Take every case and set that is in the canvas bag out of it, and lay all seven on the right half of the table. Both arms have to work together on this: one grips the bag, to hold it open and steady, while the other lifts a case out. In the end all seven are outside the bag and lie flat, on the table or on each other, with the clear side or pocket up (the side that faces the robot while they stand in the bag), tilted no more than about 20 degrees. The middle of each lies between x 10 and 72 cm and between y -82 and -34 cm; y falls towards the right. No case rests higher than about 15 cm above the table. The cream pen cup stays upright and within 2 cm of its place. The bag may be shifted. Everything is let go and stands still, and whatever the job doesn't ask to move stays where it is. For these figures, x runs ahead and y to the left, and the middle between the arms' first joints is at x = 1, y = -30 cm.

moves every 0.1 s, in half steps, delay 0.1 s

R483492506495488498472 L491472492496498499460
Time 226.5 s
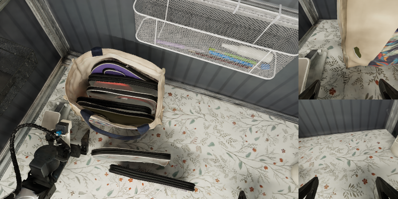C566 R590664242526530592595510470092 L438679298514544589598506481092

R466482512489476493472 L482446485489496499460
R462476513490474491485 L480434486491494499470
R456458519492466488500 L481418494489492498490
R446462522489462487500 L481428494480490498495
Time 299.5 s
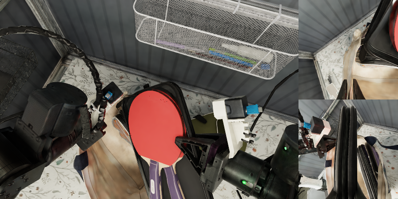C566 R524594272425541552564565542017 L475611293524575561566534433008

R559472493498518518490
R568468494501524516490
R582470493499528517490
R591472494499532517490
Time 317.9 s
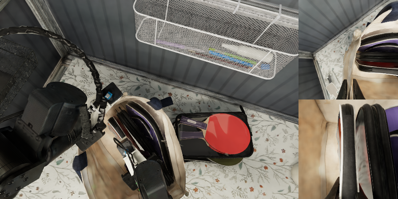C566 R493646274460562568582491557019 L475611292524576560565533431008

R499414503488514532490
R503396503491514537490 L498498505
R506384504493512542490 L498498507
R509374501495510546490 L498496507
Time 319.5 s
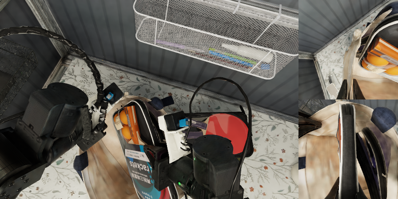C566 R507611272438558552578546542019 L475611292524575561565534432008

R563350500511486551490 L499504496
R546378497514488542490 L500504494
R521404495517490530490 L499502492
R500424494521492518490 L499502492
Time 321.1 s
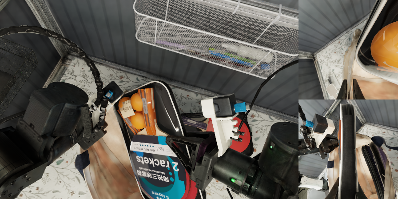C566 R515592272423540550563560549018 L475611293524575562566534433008

R500518506 L498502494
R500528506490502497490 L496502495
R502530506489502498490 L496502495
R502528506489502498490 L497502497
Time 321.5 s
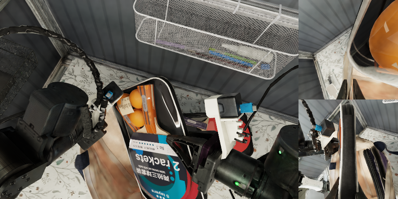C566 R515589272423537551563559551018 L475611293524575562566534433008

R502528506489502498490
R500528506490502497490
R501524508493502498490
R501518508
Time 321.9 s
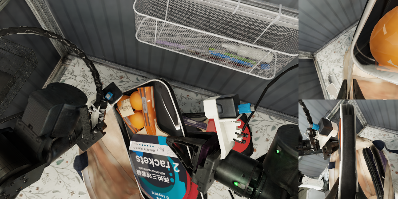C566 R515591272423539551563560549018 L475611292524575561565534432008

R501516508
R500514506
R500514506
R502512506
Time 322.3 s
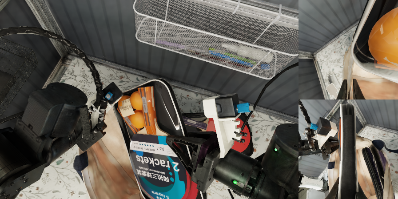C566 R515591272423539550563560549018 L475611292524575561565534432008

R502512506
R501508504
R501504502
hold
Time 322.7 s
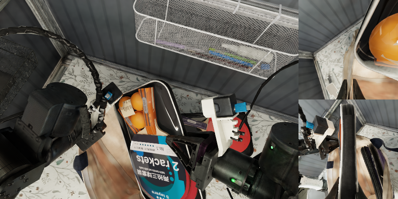C566 R515593272424541550564561548018 L475611292524575561565534432008

R501496502
R500494500
R500494500
R528486503497508510490
R558478503493514517490
R571472503493518522490
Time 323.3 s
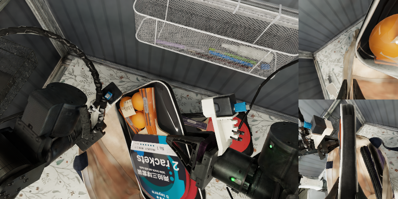C566 R516594273423540550563563546018 L475611292524575561565534432008

R590462499495528523490
R605456498496538520490
R590452499501536515490
R592454503503540514490
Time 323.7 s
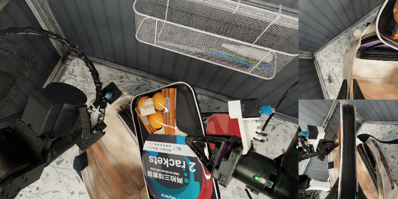C566 R529595273424536554558575531018 L475611292524575561565534432008

R592462503503544516490
R571470497502536512490
R573468492503538514490
R573464490505538515490
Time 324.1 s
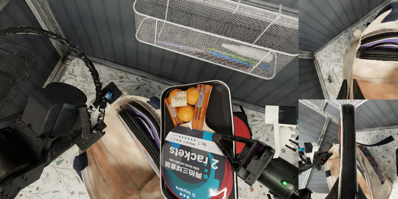C566 R543597275435535568559579515018 L475611292524575561565534432008

R578464480506542519490
R585458477509546520490
R587456481513548519490
R581454483517548518490
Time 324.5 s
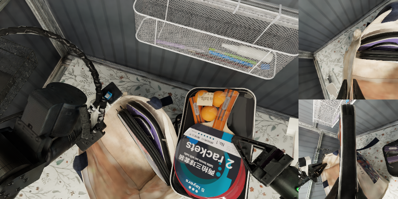C566 R555603274449535578552585496018 L475611292524575561565534432008

R578456486517548518490
R574460487518548517490
R573464490520550516490
R571468491520552514490
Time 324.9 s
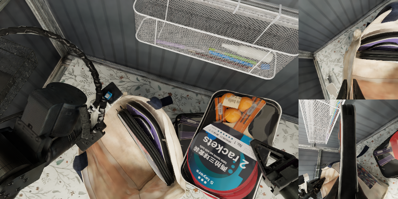C566 R567608272466534588542589481019 L475611292524575561565534432008

R565470493521552512490
R563472498525554511490
R553480501526556508490
R544484506528556507490
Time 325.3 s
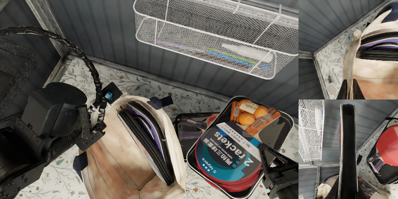C566 R575617272484535592531591471019 L475611292524575561565534432008

R530486513530558507490
R519484519534558505490
R515484525537558502490
R517488530539558502490
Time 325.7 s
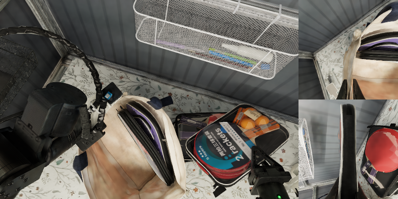C566 R575630273509535593518591464019 L475611292524575561565534432008

R524478528536548500490
R524492526534548501490
R521496525534548501490
R515494525536546500490
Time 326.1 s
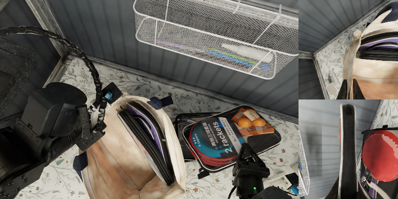C566 R575640277527531591512593465019 L475611292524575561565534432008

R507504521534542501490
R510508518535540503490
R513510514535540503490
R517490511534534501490
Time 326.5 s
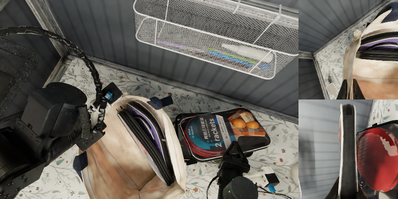C566 R573652281540528587507594466019 L475611292524575561565534432008

R516486505532528500490
R517486501528522501490
R518496498523518500490
R516500497519514500490
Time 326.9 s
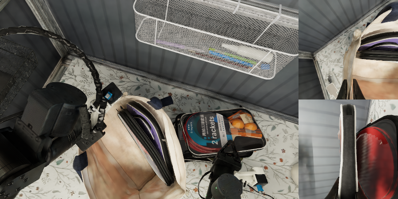C566 R573656282546522586504596473019 L475611292524575561565534432008

R513498495515512499490
R513500494511512501490
R513502494508512499490
R512506492508510499490
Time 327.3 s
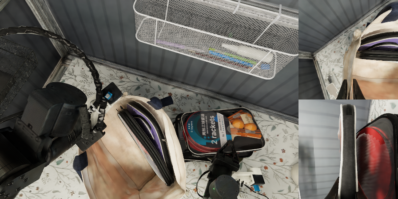C566 R573658283547519586504597477019 L475611292525575561565534432008

R512510492506510500490
R510512492504510501490
R510516492502510499490
R509514490502510499490
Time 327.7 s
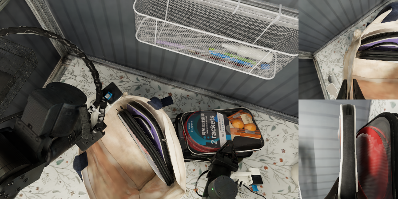C566 R574659283547517587504598479019 L475611292525575561565534432008

R509512490500508500490
R509510490499508498490
R509510490497508499490
R509510490497508499490
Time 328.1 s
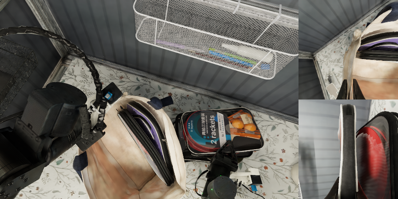C566 R574660283547516587503598480019 L475611292525575561565534432008

R509510490497508499490
R509510490497508499490
R509510490497508499490
R510508492497506499490
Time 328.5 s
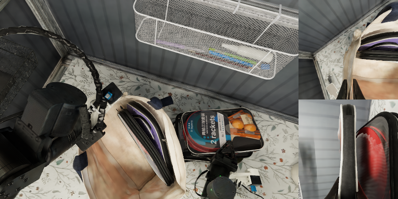C566 R574660283548515586503598481019 L475611292525575561565534432008

R510508492497506499490
R507508496
R503508497
R503506497
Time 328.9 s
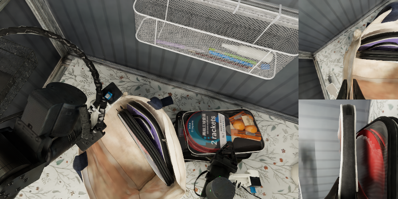C566 R574660282550515585503598481019 L475611292525575561565534432008

R502506499
R502506499
R500506500
R500506500
R500506500
R500506500
R500506500
R500506500
R500504500
R500504500
R500506500498498501524
R498504501498498501524
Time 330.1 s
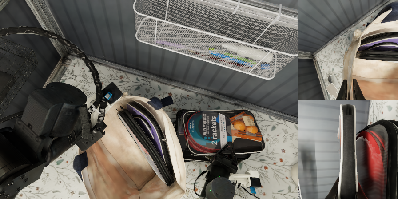C566 R574660282551515585503598481020 L475611292525575561565534432008

R498504501498498501520
R495490504
R494482506506498500500
R494482506506498500500
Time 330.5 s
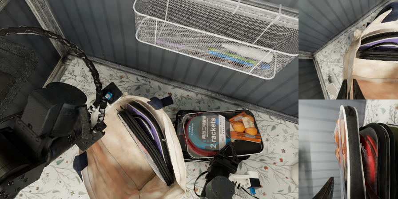C566 R575663281551518584503597477042 L475611292525575561565534432008

R480480479491498499500
R465480453476498498500
R458466432465498497500
R451450426463498498500
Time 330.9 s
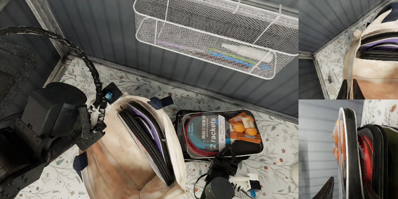C566 R572662276551525582504595468042 L475611292525575561565534432008

R459432442473496494500
R472428455480496490500
R480430467485494486500
R471430478483484476500 L502500499
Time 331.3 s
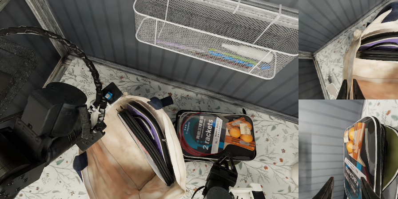C566 R566651270549530582507592462042 L475611292525575561565534432008

R463432483480474467500 L503500501
R454436488478468461500 L503498503
R449438494479462458500 L504498505498500501493
R446442497479460458500 L508498506497498503493
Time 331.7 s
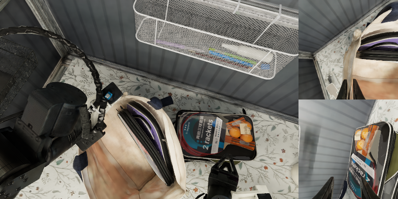C566 R561640268544529585527586457042 L475611293524576561565534432008

R446446497479458458500 L508496506
R444448498481456458500 L508496504497498503493
R442448498483456457500 L507494502
R442450497483454457500 L506494500499496504493
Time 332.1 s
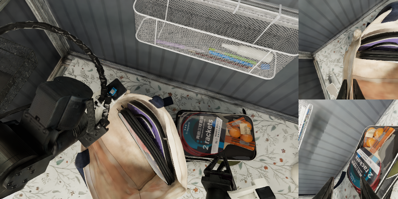C566 R555633268534529590550575457042 L477611294523577559564533431008

R440450497485454456500 L504492499
R442448497486454458500 L504494499
R439448495488454458500 L500496500
R439450495488454458500 L499496498
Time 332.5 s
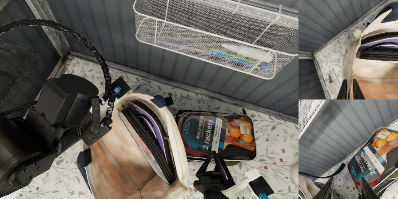C566 R550628268523530593569562463042 L477611294522578559564534431008

R439452493488454458500 L499496498
R440454491488454458500 L499496498
R441456488488454458500 L500496500
R440458486488454460500 L500496500
